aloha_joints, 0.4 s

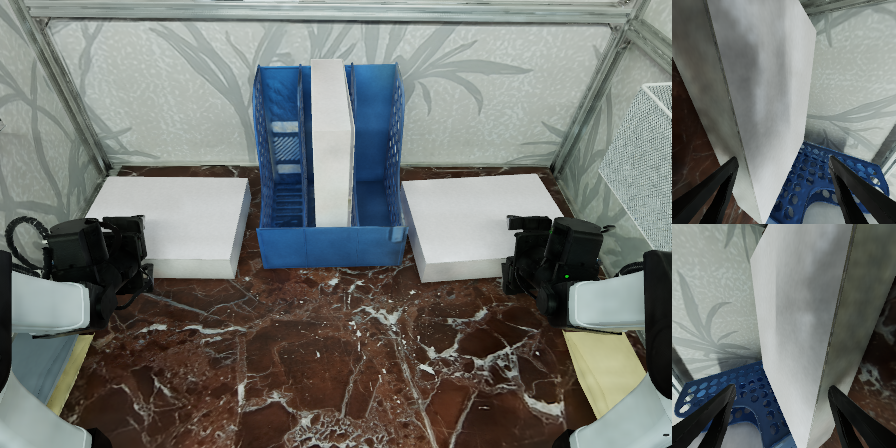R joints -9 92 31 33 -12 84, 410 -334 93, 88 7 -47, -47 -3 -88, 94. L joints 12 92 30 34 9 -85, 406 352 95, 89 -1 -46, 46 0 89, 94. Camera -117 -1 707, 68 -1 -73, 0 -100 1
[0.215, 1.601, 0.531, 0.596, 0.164, -1.476, 0.99, -0.154, 1.609, 0.546, 0.574, -0.203, 1.467, 1.00]

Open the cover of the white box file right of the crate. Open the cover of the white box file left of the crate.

[0.216, 1.609, 0.534, 0.609, 0.164, -1.474, 1.00, -0.151, 1.609, 0.549, 0.579, -0.208, 1.462, 1.00]
